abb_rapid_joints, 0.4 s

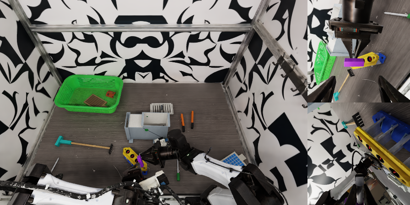R joints 36 73 26 14 -48 96, 175 -18 135, 1 93 -36, -52 -30 -80, 8. L joints -99 95 79 -69 -54 -24, 87 -15 192, 79 -13 -60, -60 -36 -71, 66. Camera -108 -57 884, 62 -1 -79, -1 -100 1
T_ROB_R: MoveAbsJ [36.4,72.5,26.4,14.0,-47.8,96.3], vmax, fine, tool0;
T_ROB_R: g_MoveTo 8.4;
T_ROB_L: MoveAbsJ [-98.5,95.4,79.1,-69.2,-53.6,-23.6], vmax, fine, tool0;
T_ROB_L: g_MoveTo 65.6;

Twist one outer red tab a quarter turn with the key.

T_ROB_R: MoveAbsJ [36.4,72.5,26.4,14.0,-47.8,95.9], vmax, fine, tool0;
T_ROB_R: g_MoveTo 0.0;
T_ROB_L: MoveAbsJ [-98.1,95.0,73.4,-63.9,-58.7,-19.3], vmax, fine, tool0;
T_ROB_L: g_MoveTo 65.8;
